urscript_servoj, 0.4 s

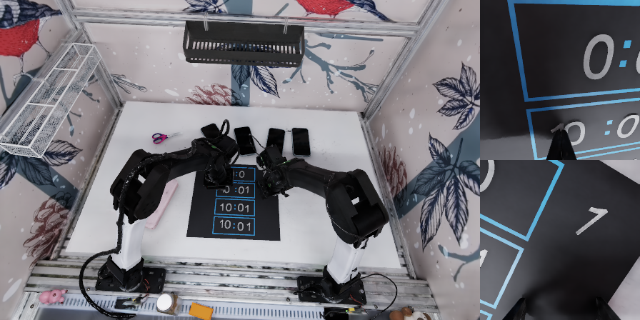R joints 30 106 62 -30 1 1, 327 -119 16, 23 12 -97, 47 -88 0, 63. L joints -35 119 83 -46 6 -37, 327 53 17, 5 -14 -99, 2 -99 14, 0. Camera -113 -13 872, 55 1 -83, 5 -100 2
servoj([0.5206, 1.8499, 1.0876, -0.5308, 0.0248, 0.0245]) # right
rq_move(83) # right
servoj([-0.6048, 2.0698, 1.4428, -0.7982, 0.0969, -0.6416]) # left
rq_move(255) # left

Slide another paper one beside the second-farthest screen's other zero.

servoj([0.5222, 1.8955, 1.0678, -0.5432, 0.0197, 0.0282]) # right
rq_move(81) # right
servoj([-0.5909, 2.0267, 1.5301, -0.9500, 0.1053, -0.6228]) # left
